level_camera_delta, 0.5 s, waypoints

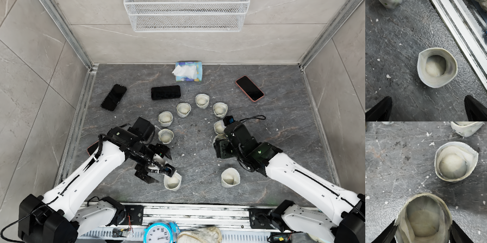R 146 752 242, -28 85 44, 95 20 22, 56. L -89 721 140, 48 85 -22, -49 5 -87, 91. Camera 842, -2 91 42, 100 2 0

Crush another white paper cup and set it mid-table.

R513554503505500478496 L489508488495500506501
